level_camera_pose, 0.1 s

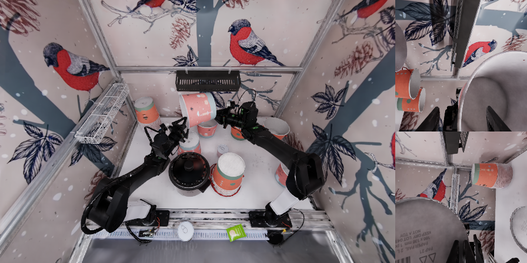R 72 505 564, -88 7 48, 11 99 5, 3. L -60 530 523, 51 -16 84, -19 -98 -7, 50. Camera 849, 0 75 66, 100 0 0
R518626391412507548511599505003 L485633381551484584481402493050

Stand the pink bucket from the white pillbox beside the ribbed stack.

R518626391412507548511599505000 L485633381551484584481402493009
